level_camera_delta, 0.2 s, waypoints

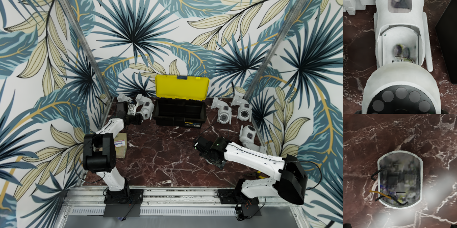R 235 785 303, 20 94 28, 81 0 -58, 84. L -225 771 575, 25 73 64, 96 -11 -25, 62. Camera 884, 0 79 62, 100 0 0

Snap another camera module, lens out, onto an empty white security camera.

R500502502500500500501 L499500500500500499488
